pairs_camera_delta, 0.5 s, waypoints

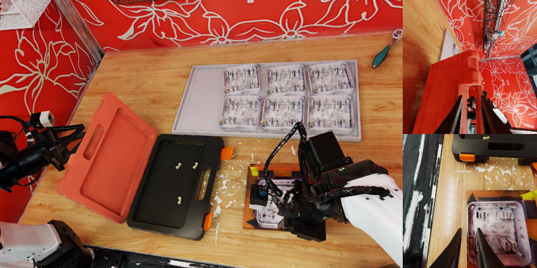R 168 177 650, -34 47 82, 18 -82 54, 27. L -278 -2 741, 83 -49 25, -7 -54 -84, 32. Camera 705, -26 -56 -79

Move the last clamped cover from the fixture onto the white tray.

R: position x=-3 y=+13 z=+7 rotation rx=+0.4 ry=-6.1 rz=+2.1 grip=+1 | L: rotation rx=-0.1 ry=+0.0 rz=-0.1 grip=+1
